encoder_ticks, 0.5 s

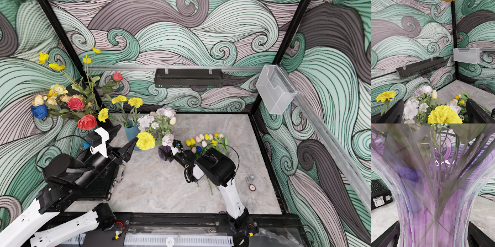R joints 43 123 45 80 -5 1, 369 55 126, 67 74 4, 74 -67 1, 80. L joints -49 37 57 -11 -13 10, 191 139 463, 80 -58 18, -56 -82 -14, 76. Camera -128 -65 886, 66 1 -75, 1 -100 0
2532,3448,2560,2959,1987,2055,80,1494,2468,2702,1927,1905,2162,76

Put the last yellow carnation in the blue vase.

2532,3448,2560,2959,1987,2055,60,1525,2360,2524,2018,1977,2190,92
